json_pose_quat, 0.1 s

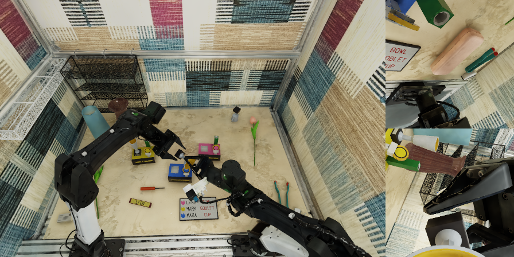R 249 -53 225, 59 80 -14, -6 22 97, 61. L 299 -10 216, -16 -67 -72, 65 -62 43, 51. Camera -116 -60 887, 62 -1 -78, -3 -100 -1
{"right": {"position": [0.249, -0.053, 0.225], "rotation": [0.260, 0.170, 0.736, 0.602], "gripper": 0.061}, "left": {"position": [0.299, -0.010, 0.216], "rotation": [0.315, 0.878, 0.300, -0.200], "gripper": 0.051}}

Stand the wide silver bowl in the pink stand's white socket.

{"right": {"position": [0.251, -0.055, 0.221], "rotation": [0.256, 0.183, 0.739, 0.595], "gripper": 0.021}, "left": {"position": [0.300, -0.004, 0.220], "rotation": [0.312, 0.879, 0.300, -0.199]}}
